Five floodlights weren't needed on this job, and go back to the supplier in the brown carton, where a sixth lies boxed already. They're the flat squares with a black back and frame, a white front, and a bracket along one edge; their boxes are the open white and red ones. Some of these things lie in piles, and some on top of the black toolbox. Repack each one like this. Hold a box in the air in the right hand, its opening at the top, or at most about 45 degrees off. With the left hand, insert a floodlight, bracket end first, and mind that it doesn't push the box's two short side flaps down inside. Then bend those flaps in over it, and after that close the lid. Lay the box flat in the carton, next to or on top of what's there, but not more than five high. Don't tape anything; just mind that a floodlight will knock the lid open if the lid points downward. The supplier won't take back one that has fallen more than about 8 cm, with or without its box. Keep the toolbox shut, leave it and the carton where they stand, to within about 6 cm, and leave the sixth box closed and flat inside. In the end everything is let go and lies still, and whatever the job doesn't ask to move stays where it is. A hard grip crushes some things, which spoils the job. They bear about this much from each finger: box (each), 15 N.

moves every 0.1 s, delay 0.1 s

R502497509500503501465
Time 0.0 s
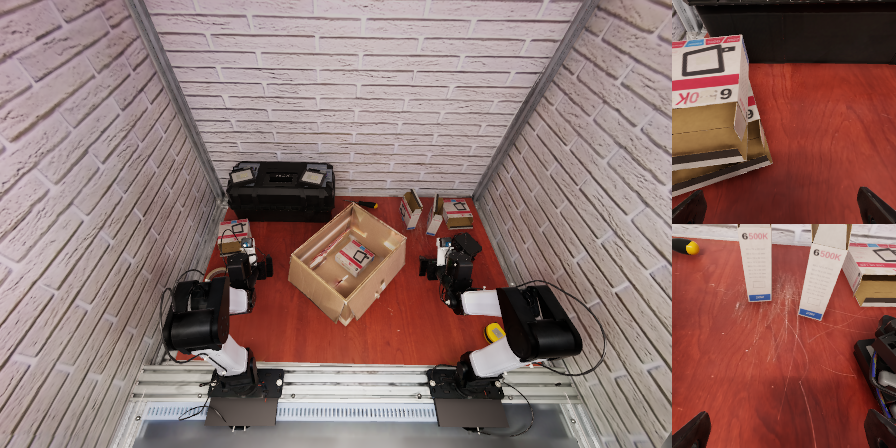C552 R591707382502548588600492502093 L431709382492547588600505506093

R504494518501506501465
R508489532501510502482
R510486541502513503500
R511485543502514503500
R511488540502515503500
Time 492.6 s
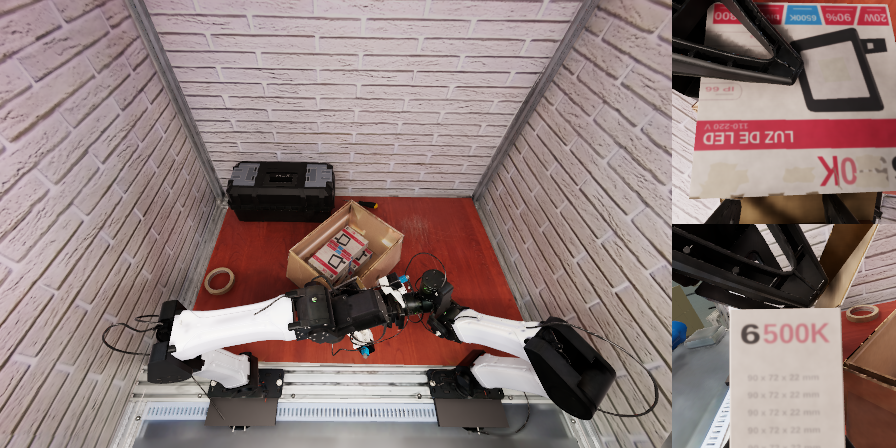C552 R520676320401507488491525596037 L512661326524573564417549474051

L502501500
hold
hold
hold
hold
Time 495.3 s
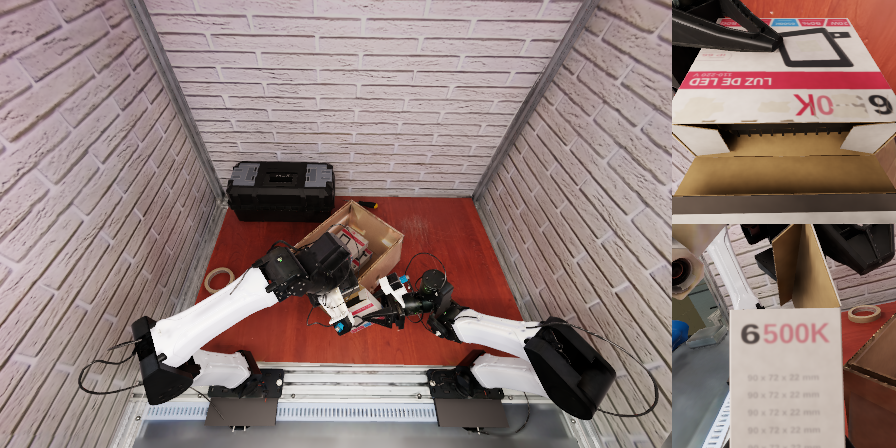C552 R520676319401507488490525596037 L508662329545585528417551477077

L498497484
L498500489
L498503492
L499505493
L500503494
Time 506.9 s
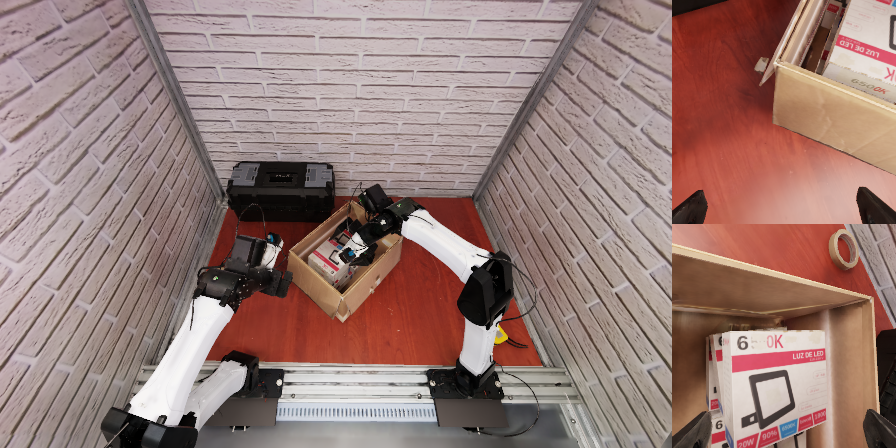C552 R508670365430572501440441555092 L460674346520581555594500466092

R505441501520499524500
R505438501521498525500
R502450501516498520500
R500463501511498515500
R498477501506498510500
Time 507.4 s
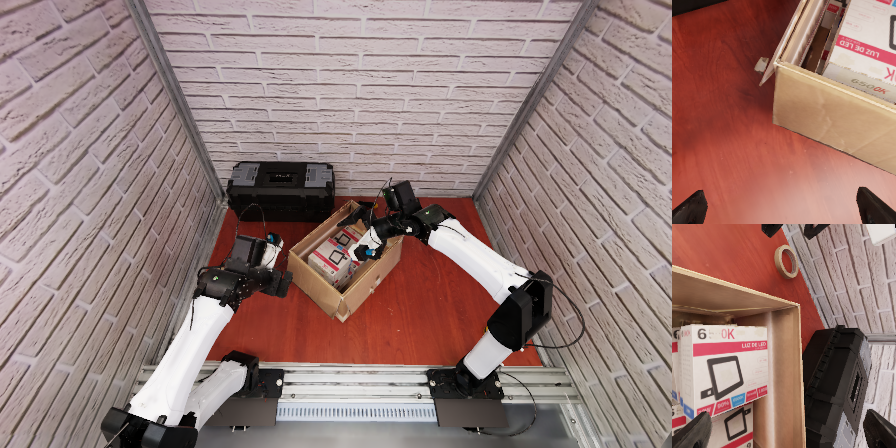C552 R510654366417554513455421541092 L460674346520581555594500466092

R499487500503499506500
R500488499502499505500
R501489499502499505500
R501490499502500504500
R502491498502500503500
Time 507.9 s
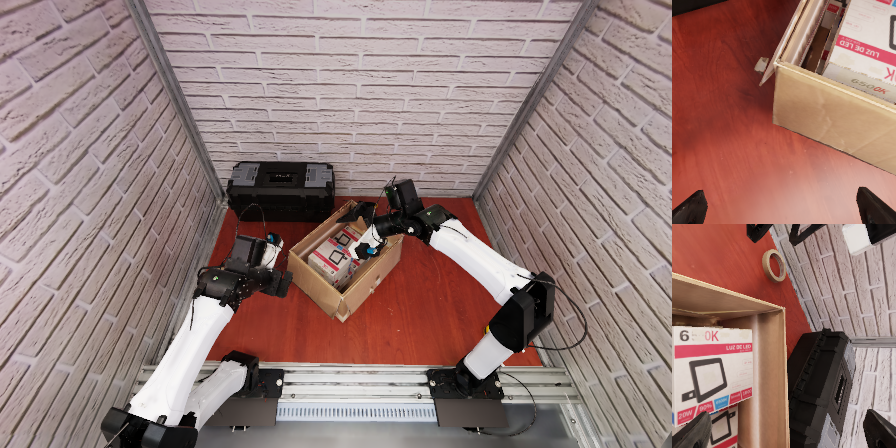C552 R509653366415551513457419539092 L460674346520581555594500466092

R501492498
R500494499
hold
R500503501
R500503501
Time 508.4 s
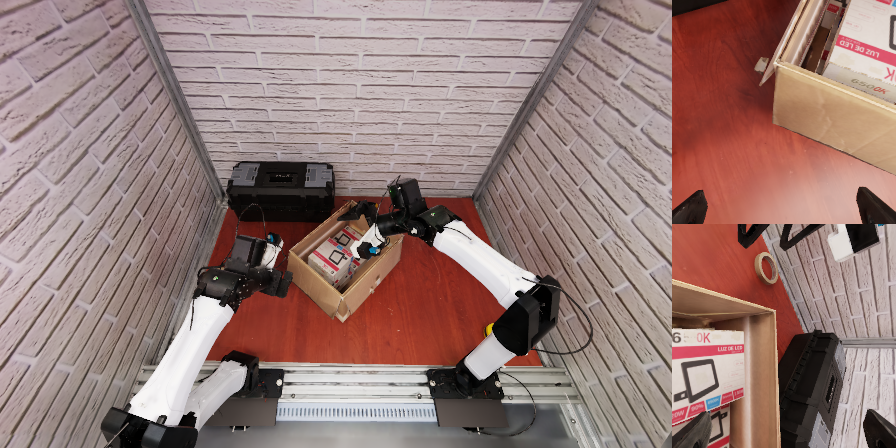C552 R510651366414549514459417538092 L460674346520581555594500466092

R500503501
R500503501
R500503501
R500503501
R500503501
R500503501
R500503501
R500502501
R500502501
R500502501
R500502501
R500502501
R500502501
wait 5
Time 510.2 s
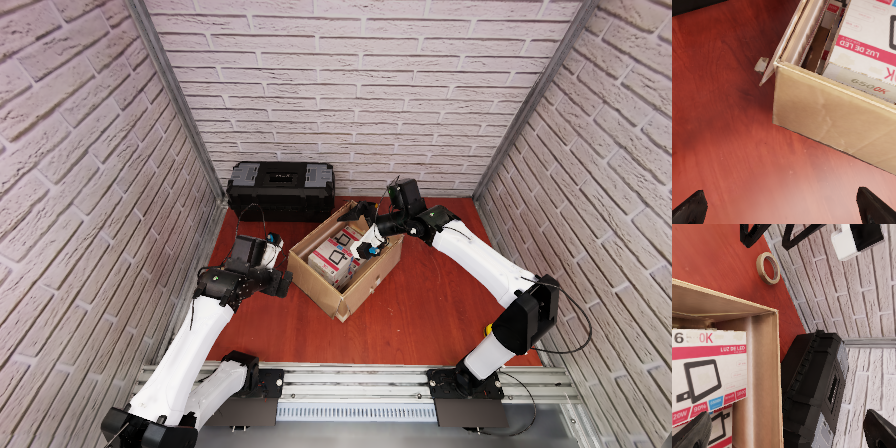C552 R510651366414549513459417538092 L460674346520581555594500466092

hold
hold
hold
hold
hold
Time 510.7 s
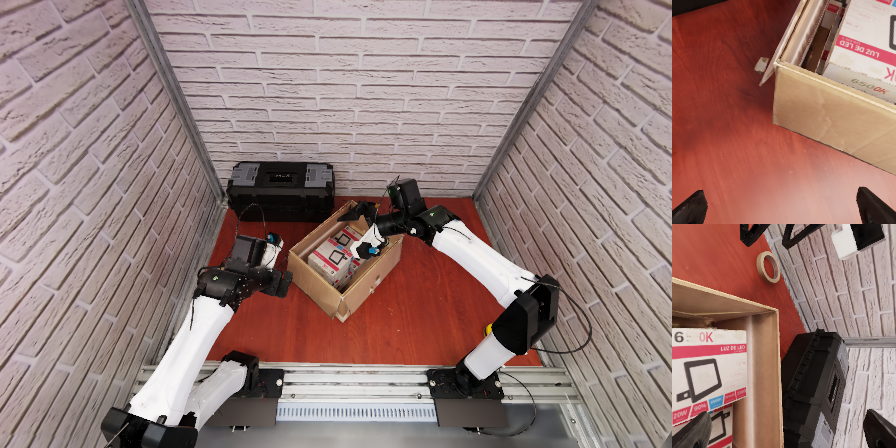C552 R510651366414549514459417538092 L460674346520581555594500466092

done
